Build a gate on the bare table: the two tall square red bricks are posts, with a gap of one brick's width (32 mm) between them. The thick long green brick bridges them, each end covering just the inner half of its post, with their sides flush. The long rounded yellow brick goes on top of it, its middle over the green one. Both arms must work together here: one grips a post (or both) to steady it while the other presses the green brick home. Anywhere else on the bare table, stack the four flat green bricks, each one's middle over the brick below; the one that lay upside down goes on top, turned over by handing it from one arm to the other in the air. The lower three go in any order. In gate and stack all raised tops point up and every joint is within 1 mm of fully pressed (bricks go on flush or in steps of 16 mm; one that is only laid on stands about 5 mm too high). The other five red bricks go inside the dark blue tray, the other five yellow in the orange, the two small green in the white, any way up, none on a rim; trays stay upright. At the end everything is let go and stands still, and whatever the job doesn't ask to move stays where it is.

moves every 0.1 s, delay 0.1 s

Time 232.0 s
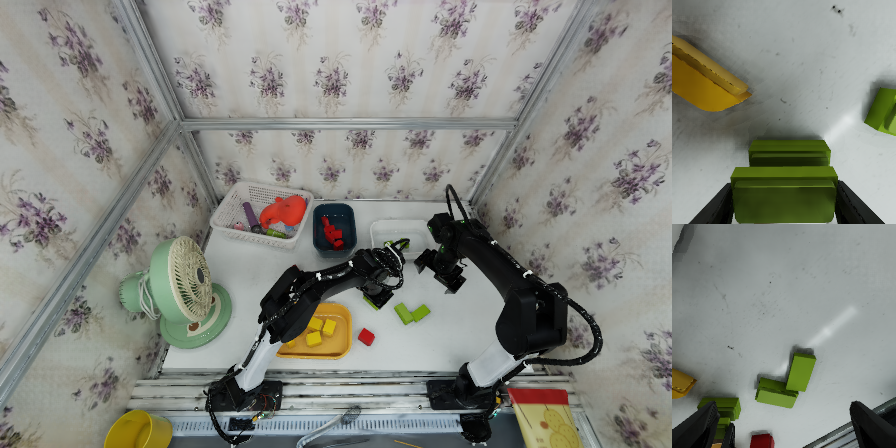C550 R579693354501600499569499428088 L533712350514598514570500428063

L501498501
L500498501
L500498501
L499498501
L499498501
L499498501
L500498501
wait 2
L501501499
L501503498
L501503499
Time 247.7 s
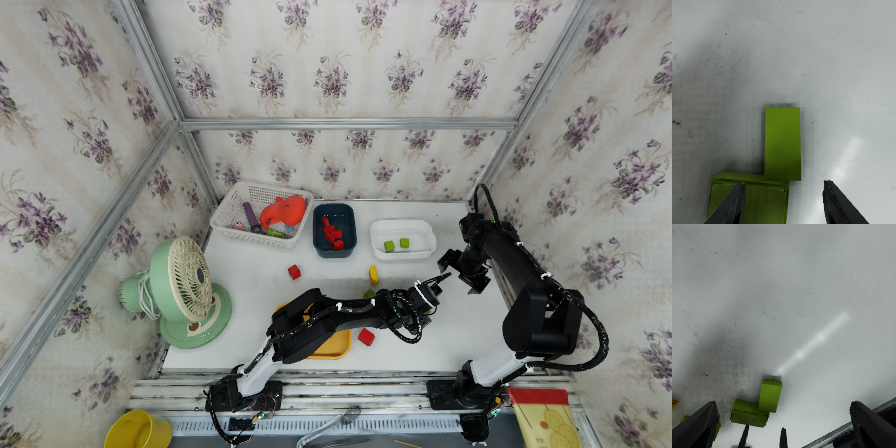C550 R597693354500600499569499428089 L567714335547583531555500416050

L514505510501500497500
L512500509501500496500
L511500509501500497500
L508501508
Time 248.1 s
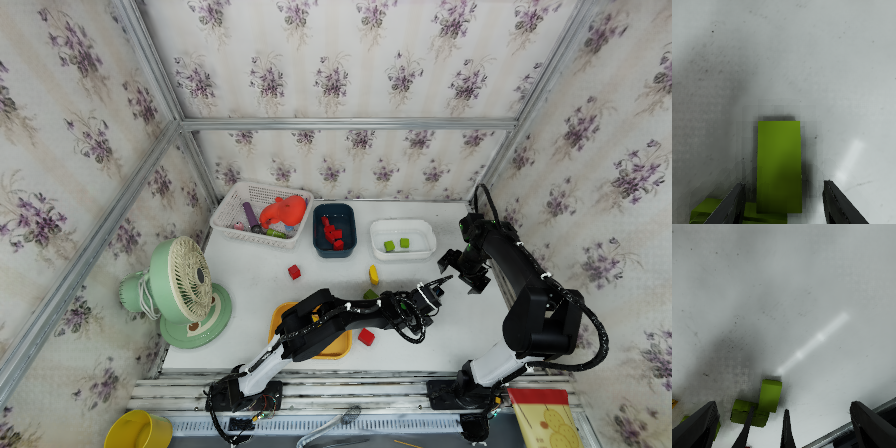C550 R597693354500600499569499428089 L570717336548582531555500416050

L508502509
L507503508
L506503509
L505501508
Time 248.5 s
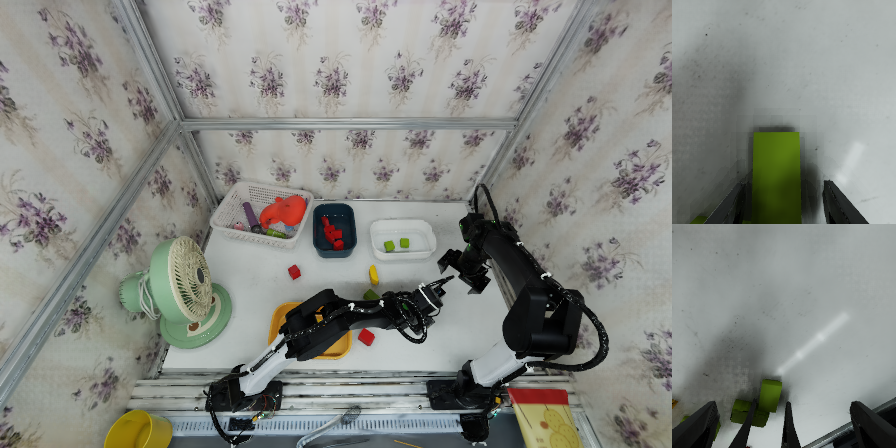C550 R597693354500600499569499428089 L572719337549582531555500416050

L504499507
L502497507
L501497506
L501497506
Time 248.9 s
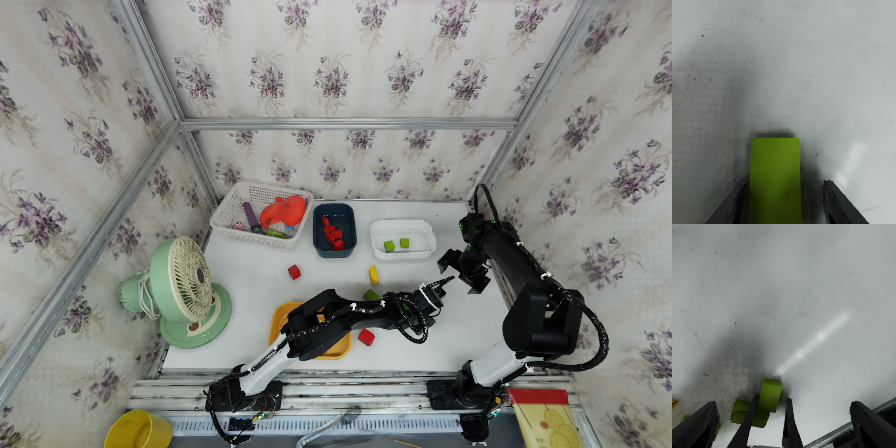C550 R597693354500600499569499428089 L572719337549581531554500416050

L501497506
L501497506
L501498504
hold
hold
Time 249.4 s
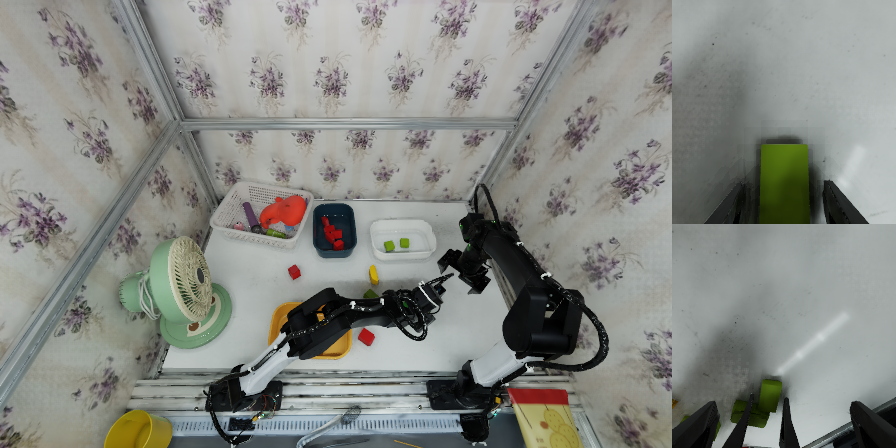C550 R597693354500600499569499428089 L572718339549581532555500417050

L501501498
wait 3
L500500499500500500460
L500500499500500500460
L500500499500500500470
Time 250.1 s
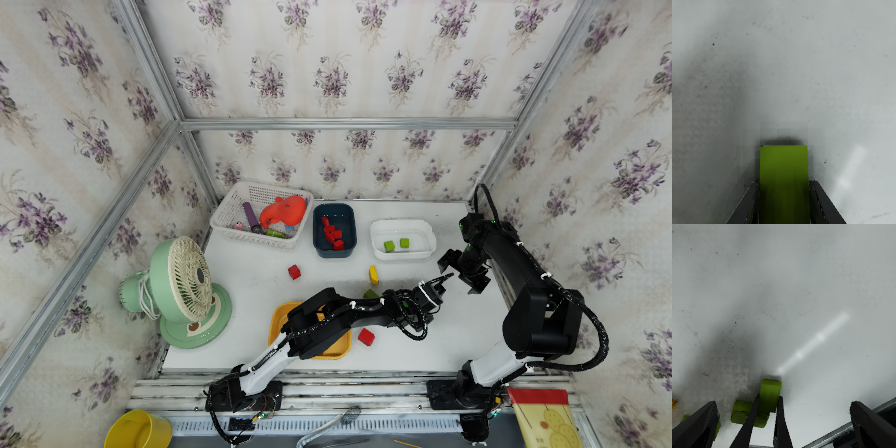C550 R597693354500600499569499428089 L572719340549581532555500417031

L500500499500500500471
L500500499500500500471
L500496499
L499492500
L495480503497497496490
L491469507494494493490
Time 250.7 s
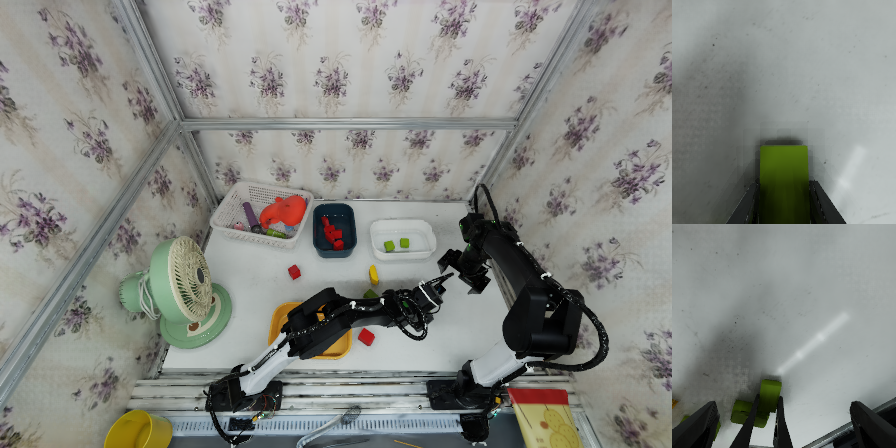C550 R597693354500600499569499428089 L573718339550581532555500416031

R498500501501498501500 L484464512490490488490
R495499502501496503500 L478459516488486484490
R488498504504492508500 L476459517485484481490
R481497507507487512500 L481461517485483479490
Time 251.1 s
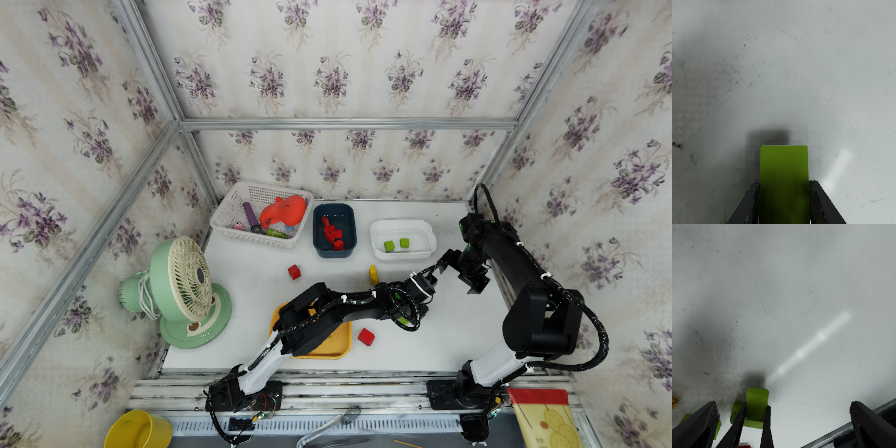C550 R595693354498600500570501429089 L566712344553579530563486424031

R475496509510483515500 L483464515483484478490
R472494511512480517500 L483466514483485478490
R470493512514479518500 L482467515482485477490
R468492513516479519500 L482465516482485477490
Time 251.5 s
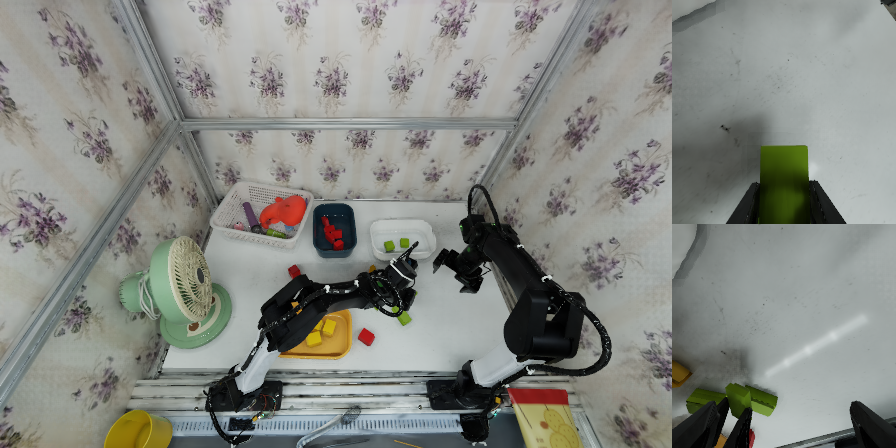C550 R589694356483598506579517441089 L560707350562574527571463440031

R468492513517479518500 L482465516482486477490
R468490515519479518500 L483465515482487477490
R468490516520479518500 L482467514481488478490
R467489517521479518500 L481468514481489478490
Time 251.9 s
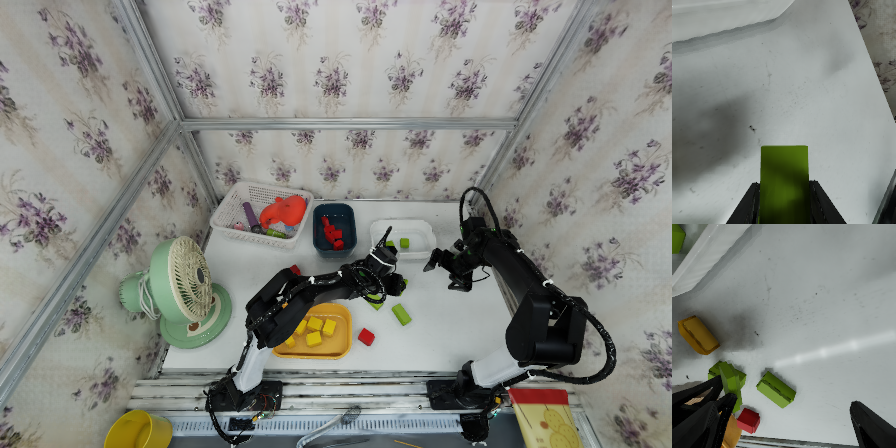C550 R580693358465592514583538459089 L553702357570567524570441460031

R467489517523480518500 L481469514480489478490
R467487517524481518500 L480469513480490478490
R467486517526481517500 L480469513479490478490
R466484518527482517500 L480468512479491479490
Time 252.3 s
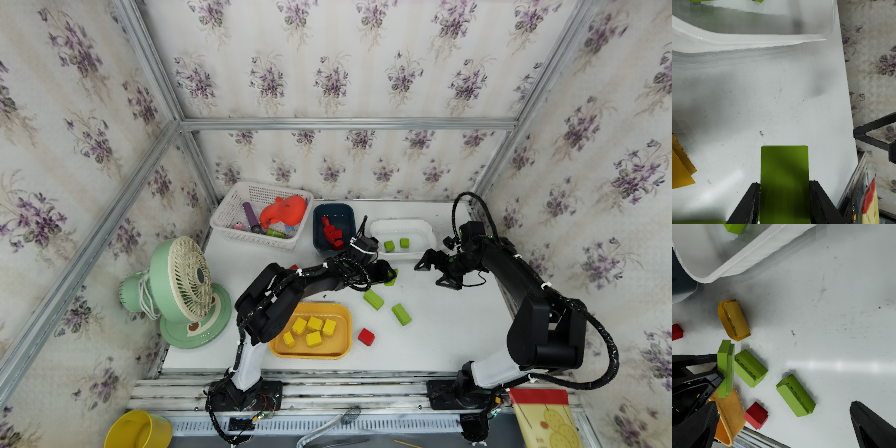C550 R572693360448582522580556479089 L546699364578559521562424484031

R465483518529482517500 L480468512479492479490
R465482518529483516500 L480468512479493479490
R466481519531483516500 L479469511478493479490
R466479520532484516500 L479470511478494480490
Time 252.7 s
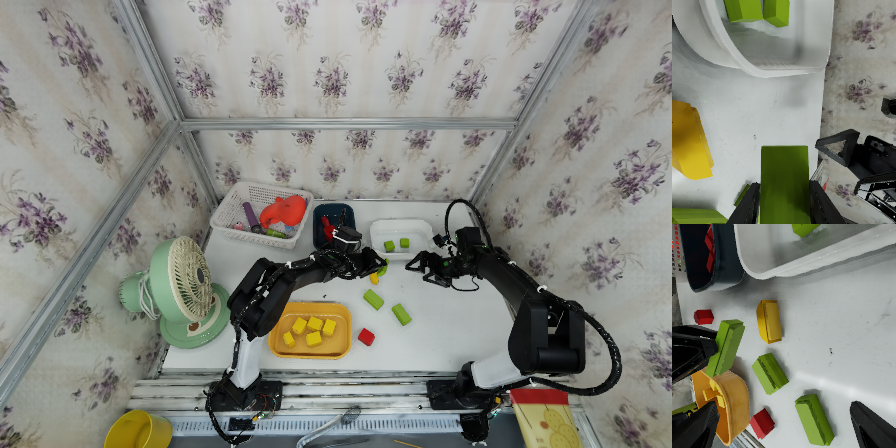C550 R564693363434569529573569503089 L539695371585549519549413508031

R466479520533485516500 L479472511477495480490
R466477519534486516500 L479473510477496481490
R467475519535487515500 L480477509477497482490
R467474520535489515500 L482481508478498484490
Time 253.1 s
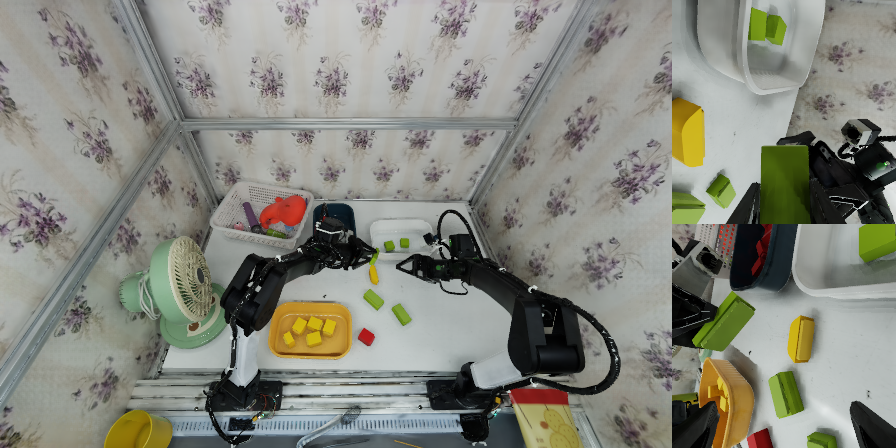C550 R555693366422552535562574528089 L531688377591538517532410531031

R468474520535490516500 L487487504482499487490
R468476520534491516500 L492491502486500490490
R470478518533492515500 L497494498491501493490
R473476517532494513500 L499495497495502495490
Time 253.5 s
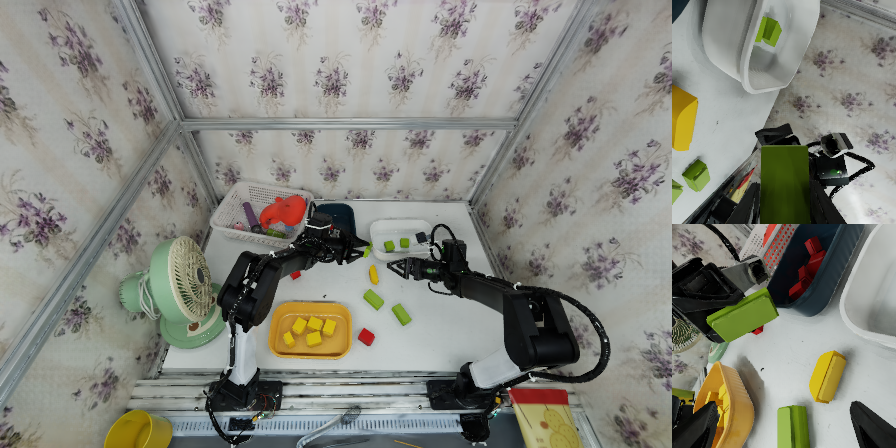C550 R546692370414532540550571550089 L528686380594532515522413544031

R478473514529495512500 L499496497497502497490
R482473512526497510500 L499498498498501498490
R485476509523497509500 L498498498
R487480506520498508500 L498498499
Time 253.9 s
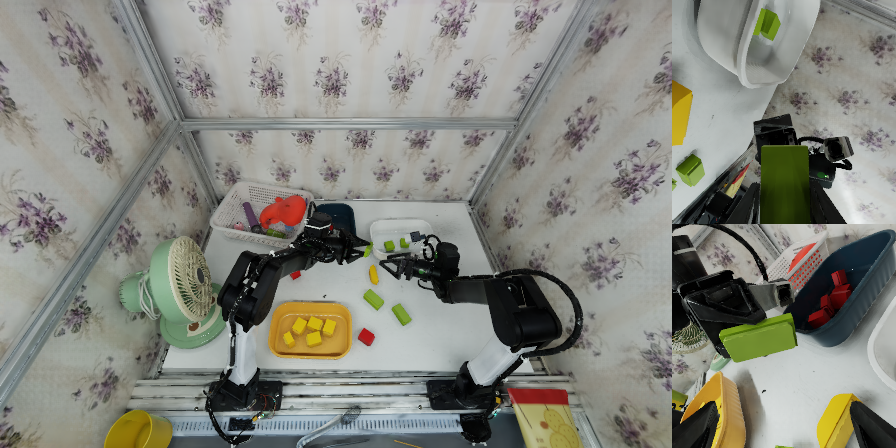C550 R541689373411516542543563565089 L528685379594530514521414546031

R488484505517498507500 L498499499
R490486504515498506500
R490486504514499505500
R490487504514499505500 L500501498
